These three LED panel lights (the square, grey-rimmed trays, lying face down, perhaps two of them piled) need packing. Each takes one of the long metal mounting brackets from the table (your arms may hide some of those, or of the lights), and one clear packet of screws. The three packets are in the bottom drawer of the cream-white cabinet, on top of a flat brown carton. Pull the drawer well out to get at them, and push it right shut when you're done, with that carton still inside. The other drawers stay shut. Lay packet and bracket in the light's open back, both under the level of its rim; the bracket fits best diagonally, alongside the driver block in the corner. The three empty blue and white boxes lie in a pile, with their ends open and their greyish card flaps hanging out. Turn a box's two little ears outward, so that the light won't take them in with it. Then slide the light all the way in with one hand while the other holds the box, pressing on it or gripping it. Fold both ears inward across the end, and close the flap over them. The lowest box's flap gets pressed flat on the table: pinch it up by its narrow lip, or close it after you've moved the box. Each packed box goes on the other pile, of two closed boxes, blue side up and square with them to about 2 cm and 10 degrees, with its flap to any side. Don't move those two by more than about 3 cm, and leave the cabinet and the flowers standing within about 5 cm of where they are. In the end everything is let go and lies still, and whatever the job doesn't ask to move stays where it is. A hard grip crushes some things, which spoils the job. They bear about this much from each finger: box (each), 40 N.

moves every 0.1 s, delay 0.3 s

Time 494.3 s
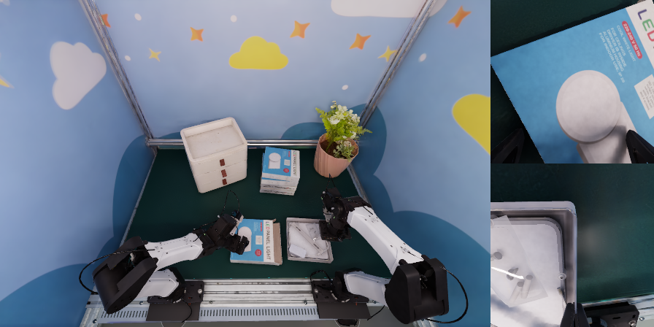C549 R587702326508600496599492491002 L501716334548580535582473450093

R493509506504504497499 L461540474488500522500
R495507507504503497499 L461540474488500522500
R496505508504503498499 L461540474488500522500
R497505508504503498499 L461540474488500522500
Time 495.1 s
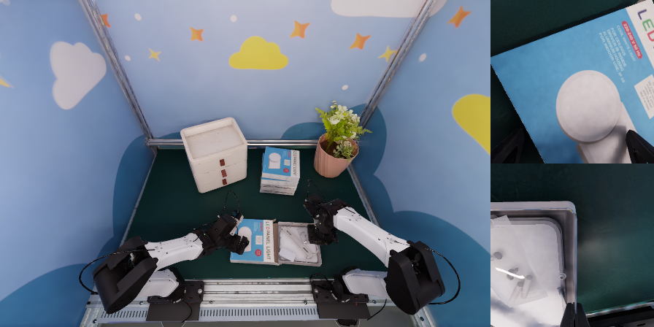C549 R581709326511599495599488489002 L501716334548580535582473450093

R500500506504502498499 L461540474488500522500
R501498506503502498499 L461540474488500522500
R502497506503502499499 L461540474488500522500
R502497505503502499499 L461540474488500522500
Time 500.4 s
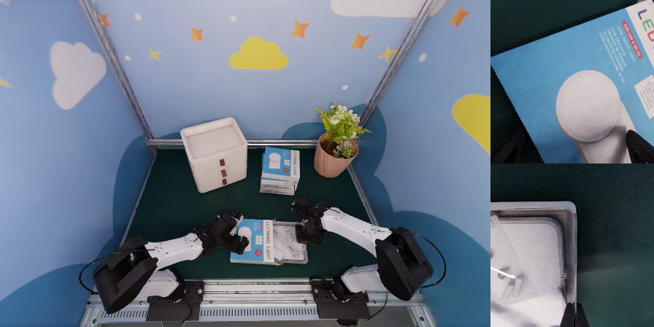C549 R569715330504600501600496493002 L501716334548580535582473450093

R503500497 L461540474488500522500
R503500497 L461540474488500522500
R503500497 L461540474488500522500
R503500497 L461540474488500522500
R503500497 L461540474488500522500
R503500497 L461540474488500522500
R503500498 L461540474488500522500
R502500498 L461540474488500522500
R502500498 L461540474488500522500
R502500498 L461540474488500522500
R502500498 L461540474488500522500
R502500498 L461540474488500522500
R502500498 L461540474488500522500
R494502499500499500499 L461540474488500522500
R485505501500498501499 L461540474488500522500
R475506502 L461540474488500522500
R466506503500500503499 L461540474488500522500
R460504505501500503499 L461540474488500522500
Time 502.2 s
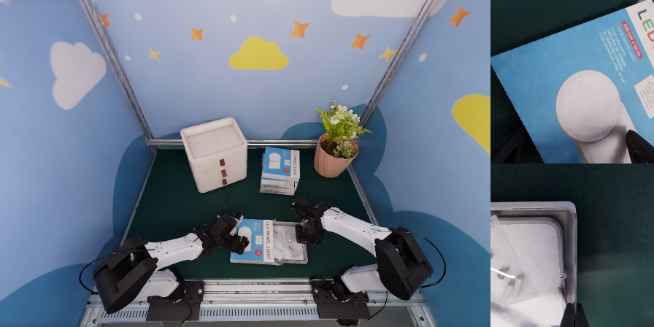C549 R568716330505600500600495493002 L501716334548580535582473450093

R456503506502501504499 L461540474488500522500
R452502508502501504499 L461540474488500522500
R451502508503501505499 L461540474488500522500
R450502509503500505499 L461540474488500522500
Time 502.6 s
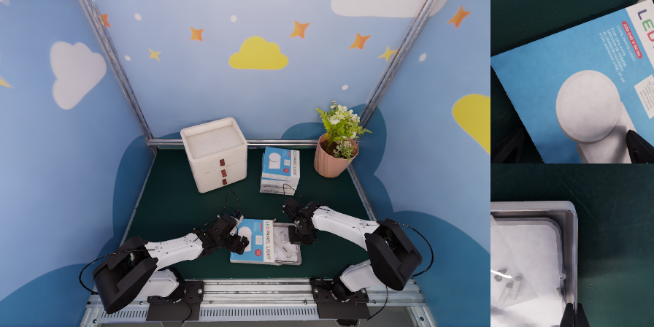C549 R560717329505600498600495494003 L501716334548580535582473450093

R450502508503500505499 L461540474488500522500
R462502507503500505499 L461540474488500522500
R474502506503500504499 L461540474488500522500
R485502505503501504499 L461540474488500522500
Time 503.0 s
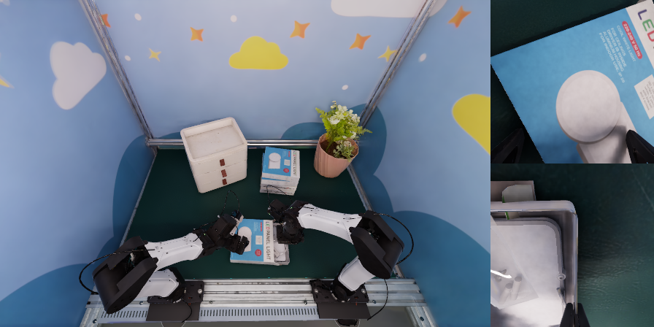C549 R548717330505600497600495495003 L501716334548580535582473450093

R488502506503500503499 L461540474488500522500
R488502506503500503514 L461540474488500522500
R488502506503500503510 L461540474488500522500
R488502506503500503507 L461540474488500522500
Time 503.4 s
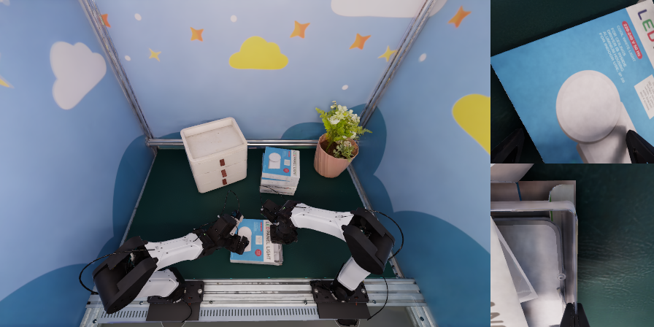C549 R544717330504600497600496495002 L501716334548580535582473450093

R491498506503500503500 L461540474488500522500
R493497506503500503500 L461540474488500522500
R494497505502499503500 L461540474488500522500
R496486504502499506500 L461540474488500522500
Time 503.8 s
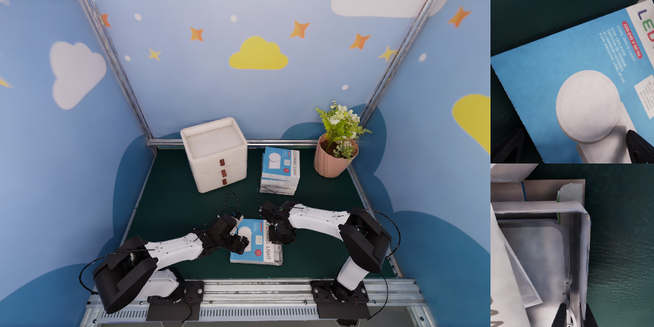C549 R543719330503600498600497494013 L501716334548580535582473450093

R496475503502499510500 L461540474488500522500
R497475503502500512500 L461540474488500522500
R499479501502499512500 L461540474488500522500
R501489499500498516500 L461540474488500522500
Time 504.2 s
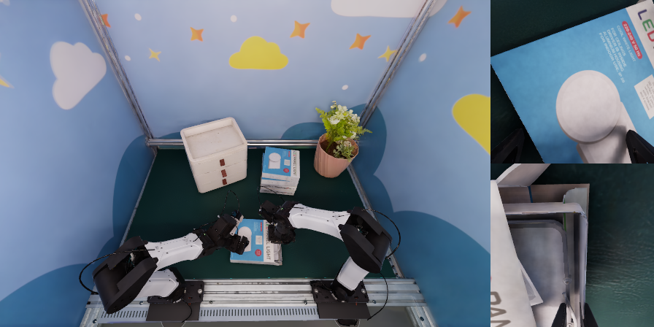C549 R542717331501600500600499494013 L501716334548580535582473450093

R503496497499496520500 L461540474488500522500
R507500494499495524500 L461540474488500522500
R506499494500494527500 L461540474488500522500
R502499495502494528495 L461540474488500522500
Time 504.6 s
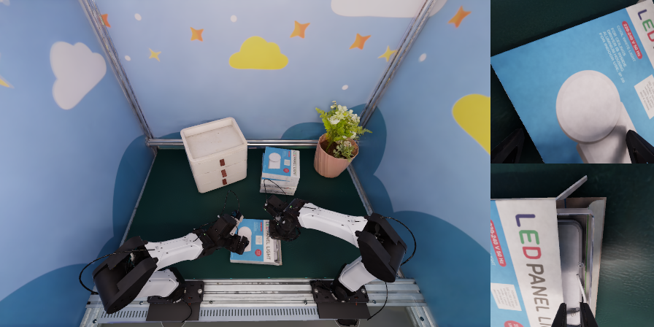C549 R540711332483599503598517493013 L501716334548580535582473450093

R499499497503494530495 L461540474488500522500
R499503497503495528500 L461540474488500522500
R500505497502496525500 L461540474488500522500
R498504497502496520500 L461540474488500522500
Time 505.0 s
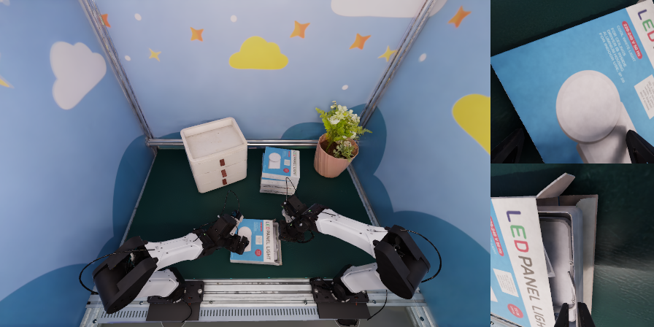C549 R544712332457590503590543493006 L501716334548580535582473450093

R496503496503496515495 L461540474488500522500
R496503496503496512495 L461540474488500522500
R498505495502497510500 L461540474488500522500
R501507495501498509500 L461540474488500522500
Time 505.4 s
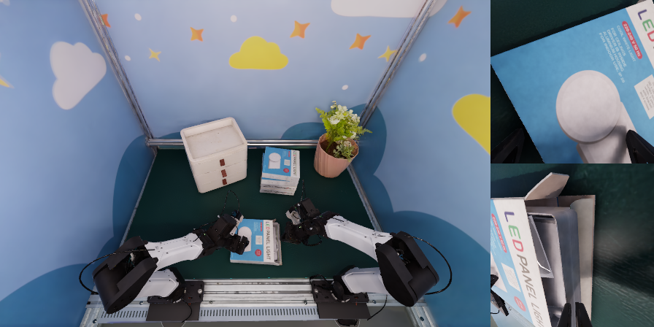C549 R544714332443582504582557493000 L501716334548580535582473450093

R502509494500498508500 L461540474488500522500
R502507493500497506500 L461540474488500522500
R501506493499497504500 L461540474488500522500
R501504493500497503500 L461540474488500522500
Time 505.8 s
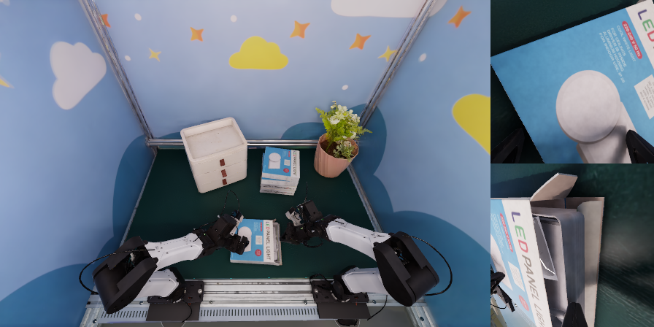C549 R544716332437577505577564494000 L501716334548580535582473450093

R502504493499498502500 L461540474488500522500
R503505492 L461540474488500522500
R503505492 L461540474488500522500
R502504493 L461540474488500522500
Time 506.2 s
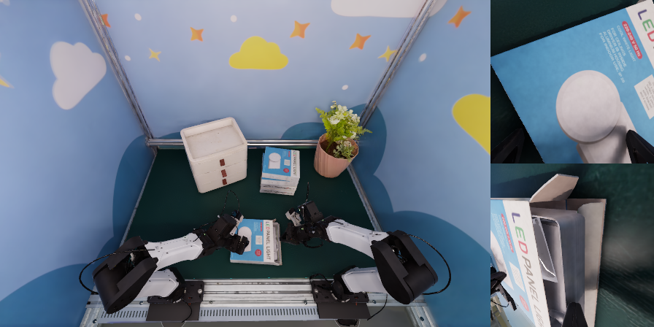C549 R543716332435576505576565495000 L501716334548580535582473450093

R501502496 L461540474488500522500
L461540474488500522500
L461540474488500522500
L461540474488500522500
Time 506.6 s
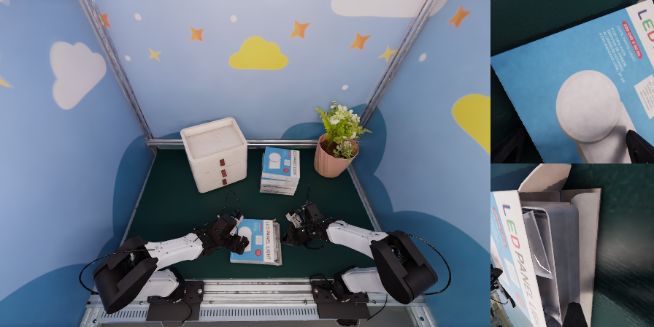C549 R544717331434575503575566495000 L501716334548580535582473450093

L461540474488500522500
R495501501500500500507 L461540474488500522500
R490503502 L461540474488500522500
R485504502 L461540474488500522500
R481505502 L461540474488500522500
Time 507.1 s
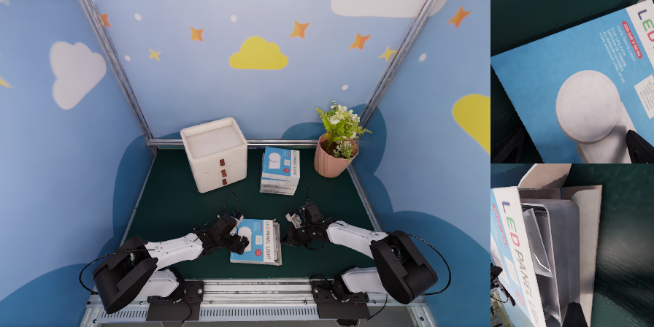C549 R544717331434575503575566495000 L501716334548580535582473450093

R481503503 L461540474488500522500
R481503505 L461540474488500522500
R482501506 L461540474488500522500
R481500507 L461540474488500522500
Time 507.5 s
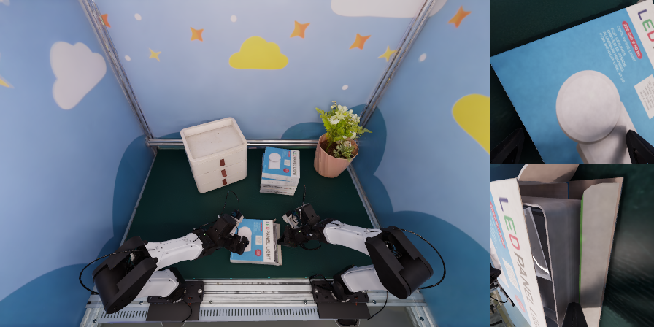C549 R540719329434575501575566496000 L501716334548580535582473450093

R486499508502503499500 L461540474488500522500
R490497509502502500500 L461540474488500522500
R506495510502501499500 L461540474488500522500
R519493509501500498500 L461540474488500522500
